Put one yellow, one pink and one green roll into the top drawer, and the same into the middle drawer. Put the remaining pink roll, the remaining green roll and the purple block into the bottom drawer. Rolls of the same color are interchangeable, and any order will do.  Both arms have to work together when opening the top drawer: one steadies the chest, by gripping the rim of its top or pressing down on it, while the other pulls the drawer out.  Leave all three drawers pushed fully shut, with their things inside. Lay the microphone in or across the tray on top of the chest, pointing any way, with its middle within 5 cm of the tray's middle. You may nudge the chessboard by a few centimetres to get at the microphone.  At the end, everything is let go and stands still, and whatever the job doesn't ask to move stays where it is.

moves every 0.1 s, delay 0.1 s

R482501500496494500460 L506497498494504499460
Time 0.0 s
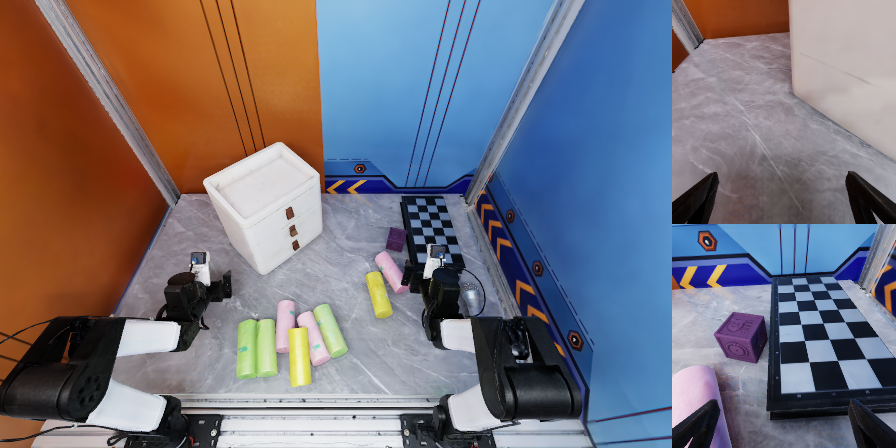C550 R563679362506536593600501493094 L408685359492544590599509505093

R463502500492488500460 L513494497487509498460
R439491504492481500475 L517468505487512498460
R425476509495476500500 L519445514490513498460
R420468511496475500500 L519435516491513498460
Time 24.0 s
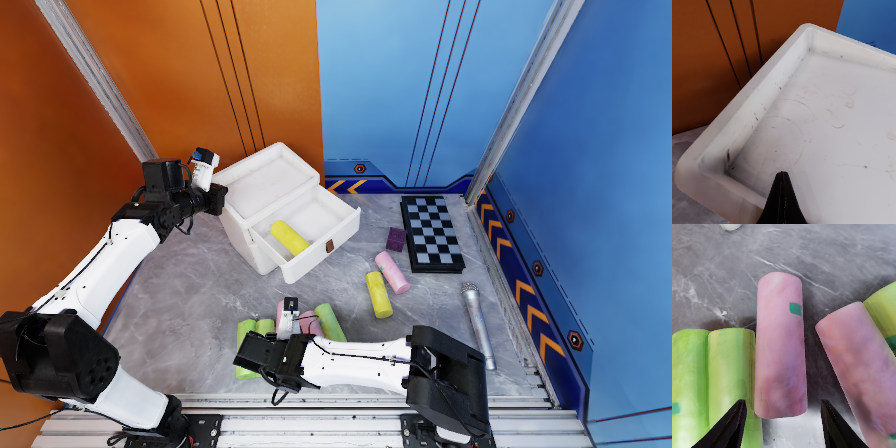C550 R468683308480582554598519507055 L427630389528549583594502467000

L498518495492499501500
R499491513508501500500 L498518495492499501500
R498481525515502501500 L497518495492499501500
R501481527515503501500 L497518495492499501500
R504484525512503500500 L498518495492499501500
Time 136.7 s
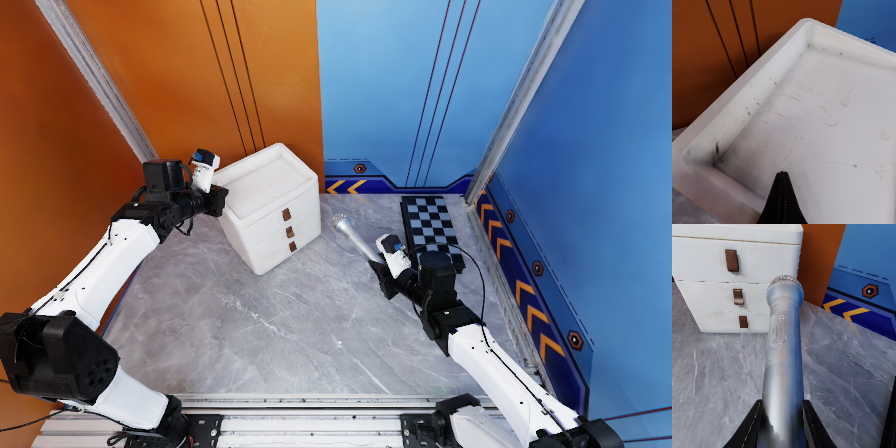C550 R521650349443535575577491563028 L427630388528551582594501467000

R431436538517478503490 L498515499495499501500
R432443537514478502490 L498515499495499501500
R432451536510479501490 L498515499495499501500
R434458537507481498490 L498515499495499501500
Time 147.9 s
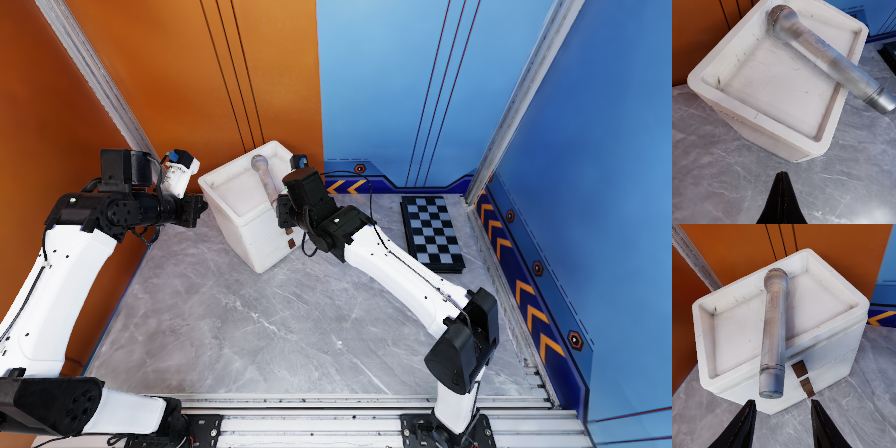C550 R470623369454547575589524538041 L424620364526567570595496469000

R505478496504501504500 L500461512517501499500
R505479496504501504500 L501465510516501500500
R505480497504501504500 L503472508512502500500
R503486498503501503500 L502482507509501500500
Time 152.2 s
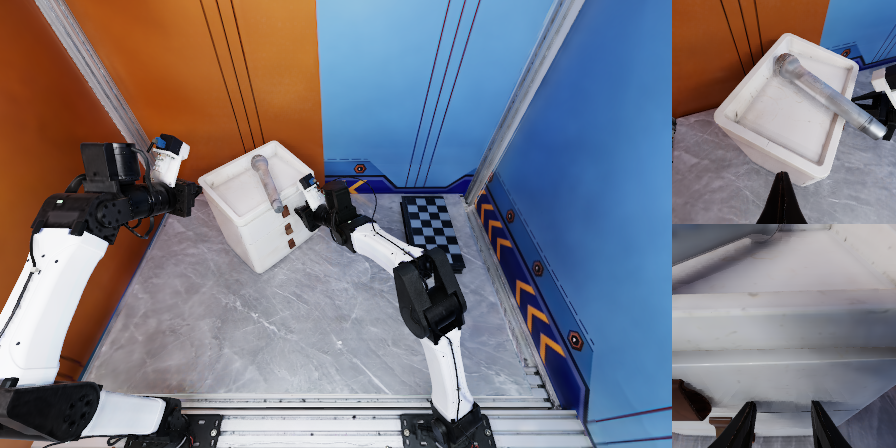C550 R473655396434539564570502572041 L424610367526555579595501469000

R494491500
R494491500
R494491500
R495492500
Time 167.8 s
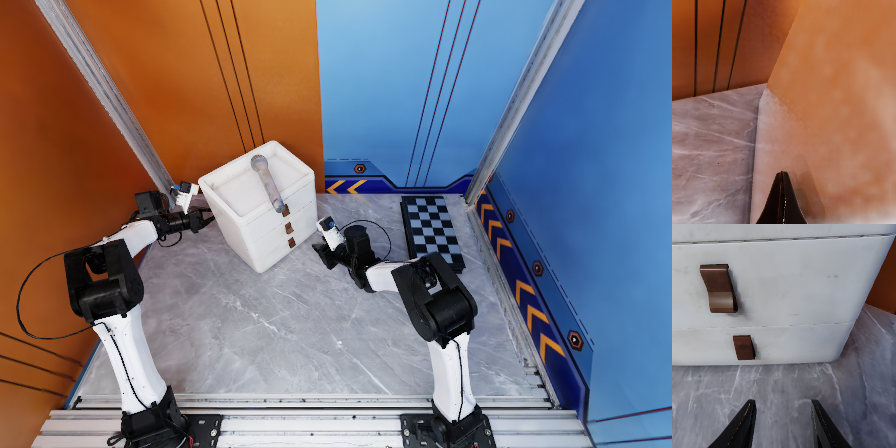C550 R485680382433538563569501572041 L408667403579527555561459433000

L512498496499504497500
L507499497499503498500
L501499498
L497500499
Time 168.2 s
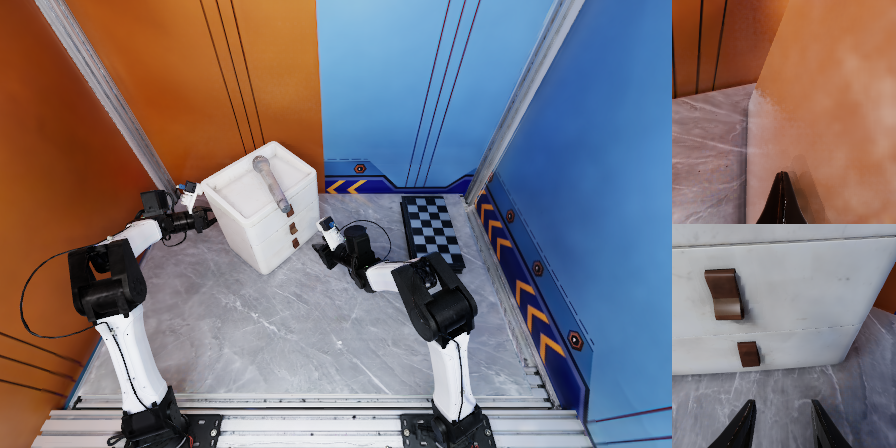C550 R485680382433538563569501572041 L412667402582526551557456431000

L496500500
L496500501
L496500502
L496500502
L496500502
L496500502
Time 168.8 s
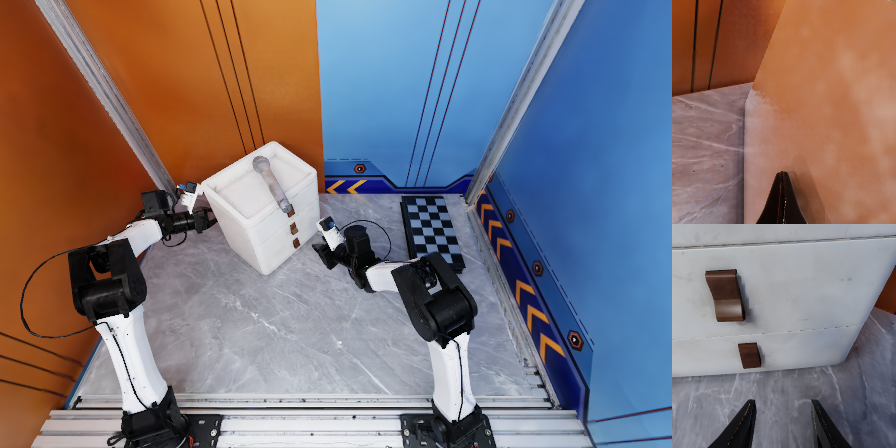C550 R485680382433538563569501572041 L413667402582525550556455431000

L496500502
L496500502
L496500502
L496500502
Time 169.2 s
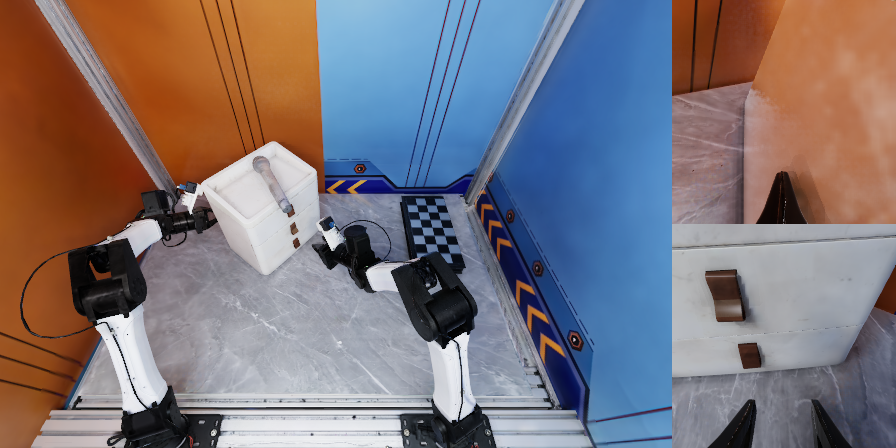C550 R485680382433538563569501572041 L413667402583526550556455430000

L496500502
L497500502
L497500502
L486499502502500500500
L476498502502501500500
L464493496506498502500
L452499489507493505500
L453508478502489505500
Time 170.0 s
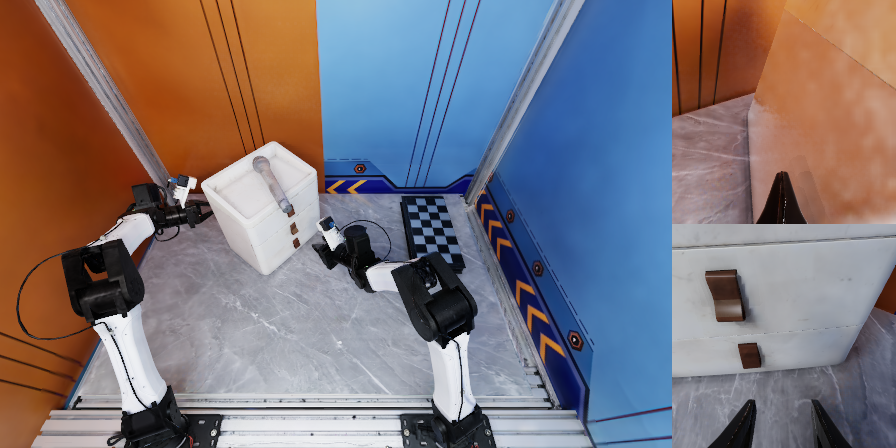C550 R485680382433538563569501572041 L407661402583523551556461427000

L460502473500488505500
L477494482501492505500
L488493493503495505500
L494501499501497504500
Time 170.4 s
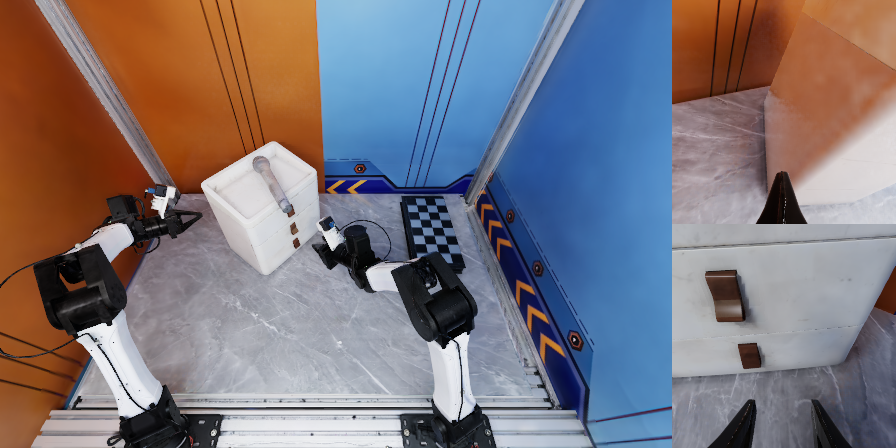C550 R485680382433538563569501572041 L396660395578524558563462432000

L495509500499497503500
L495510500499497503500
L495510500499497502500
L495508500499497502500
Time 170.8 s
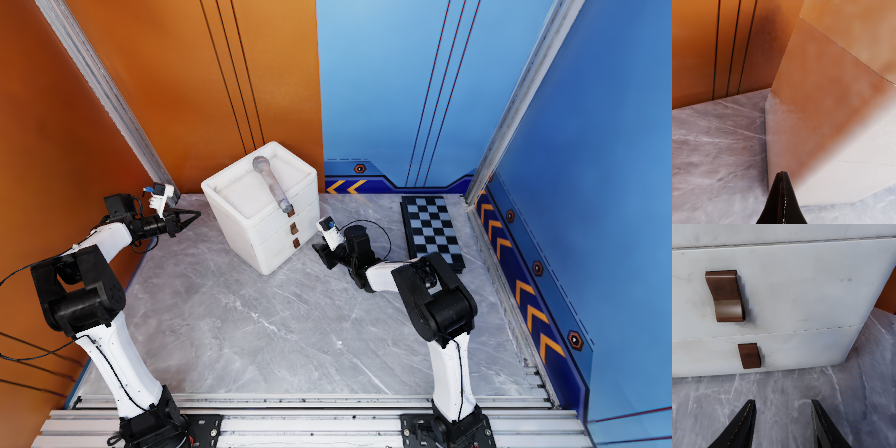C550 R485680382433538563569501572041 L396660395577525559564463432000

L496504501
L496500502
L497498501
L498498500
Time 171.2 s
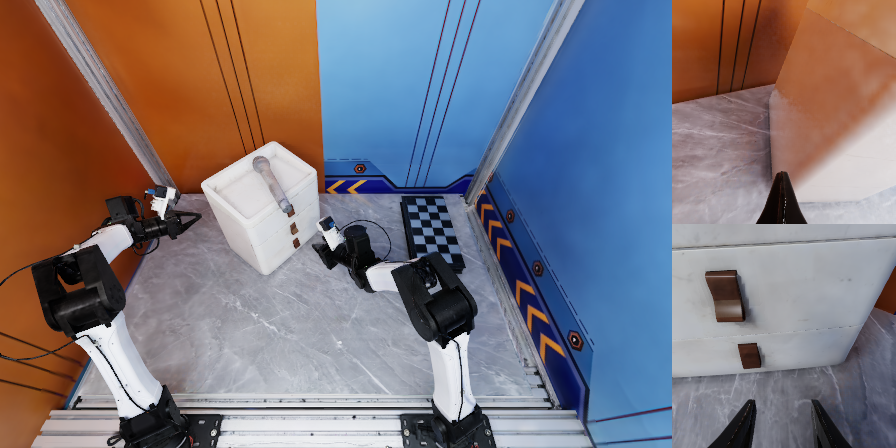C550 R485680382433538563569501572041 L396662395575526560566464434000

L499498499
hold
L501498499
hold
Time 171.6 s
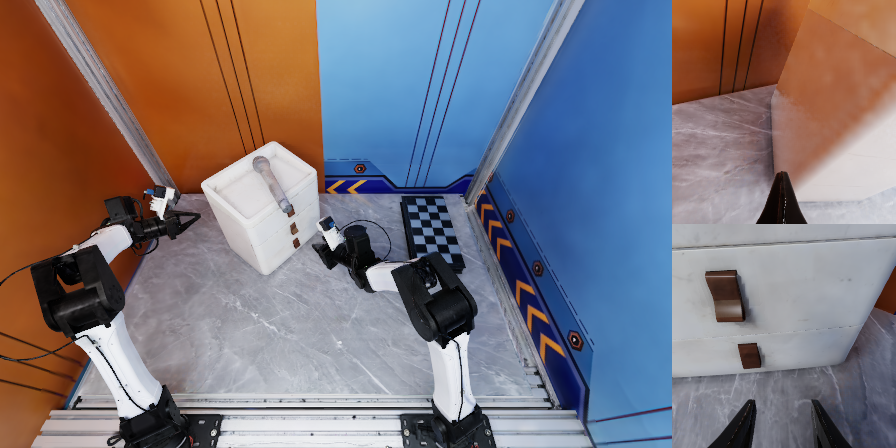C550 R485680382433538563569501572041 L395662395575526561566465434000

hold
hold
hold
hold
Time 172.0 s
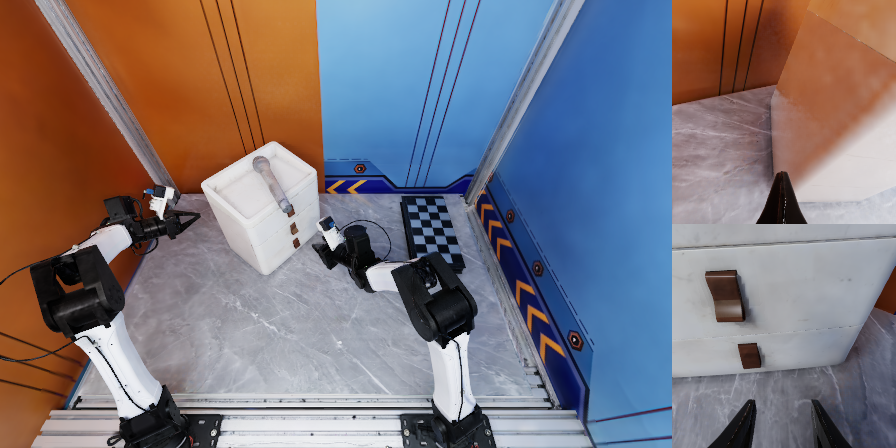C550 R485680382433538563569501572041 L395662395575526561566464434000

hold
hold
hold
hold
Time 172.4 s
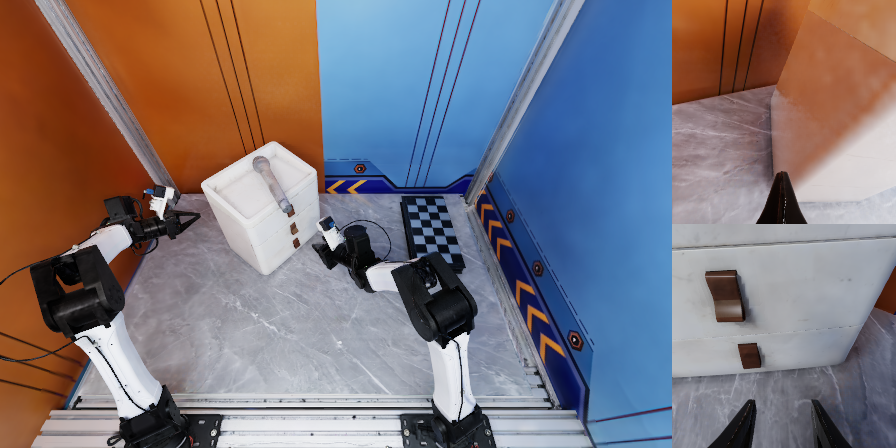C550 R485680382433538563569501572041 L395662395575526561566464434000

hold
hold
hold
hold
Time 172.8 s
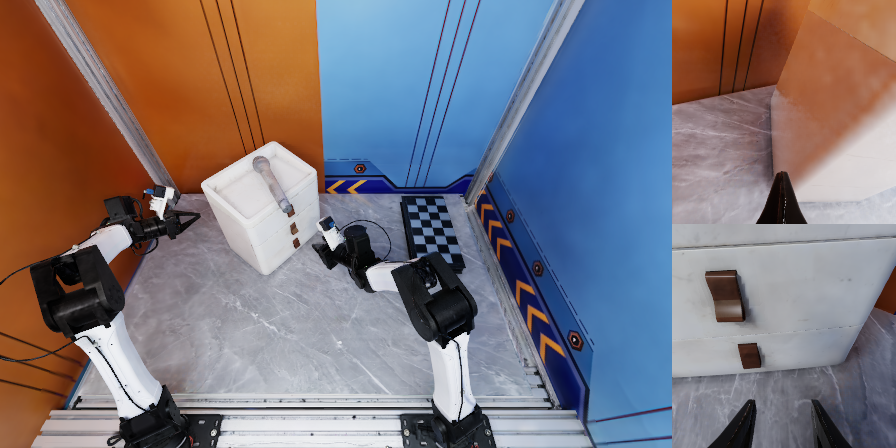C550 R485680382433538563569501572041 L395662395575526561566464434000

hold
hold
hold
hold
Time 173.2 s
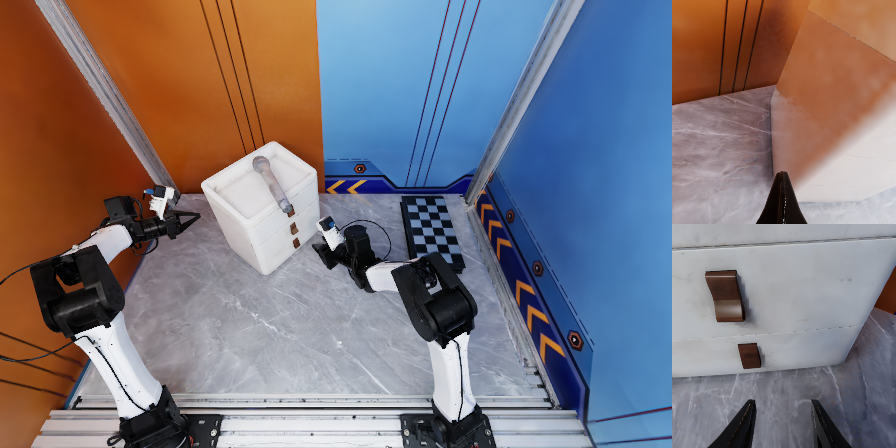C550 R485680382433538563569501572041 L395662395575526561566464434000

done
